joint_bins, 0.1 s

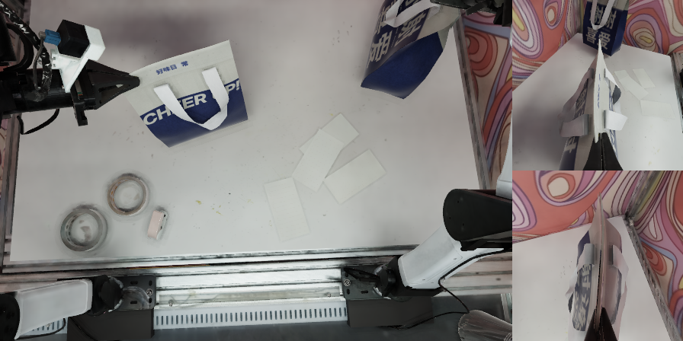R joints -3 114 131 -68 9 10, 494 -359 309, 60 -19 -78, -29 -96 1, 2. L joints 1 93 85 -53 60 52, 366 167 284, 27 -86 -43, -94 -33 8, 2. Camera 128 -26 773, 17 0 -99, -4 -100 -1

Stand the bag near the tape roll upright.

132 124 121 124 141 156 0 126 158 169 101 130 144 0
